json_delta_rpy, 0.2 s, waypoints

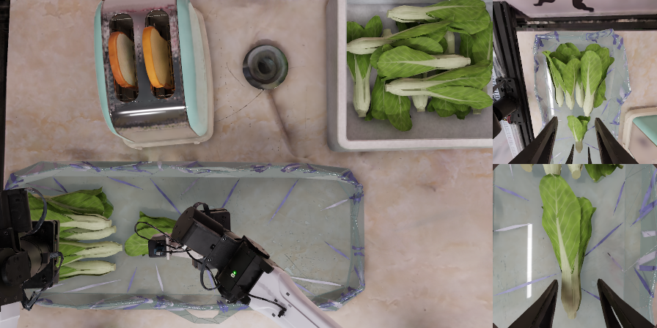R 272 129 49, 11 43 -90, 99 3 14, 57. L 255 374 174, -1 20 -98, 100 1 -1, 55. Camera 366 10 953, 4 3 -100, 0 -100 -3

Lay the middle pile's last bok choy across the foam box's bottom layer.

{"right": {"position": {"x": -1.7, "y": 11.4, "z": -26.0}, "rotation": {"roll": 0.5, "pitch": -0.3, "yaw": 0.1}, "grip": 0.60}, "left": {"position": {"x": 0.0, "y": 0.0, "z": 0.1}, "rotation": {"roll": 0.0, "pitch": -0.1, "yaw": 0.0}}}
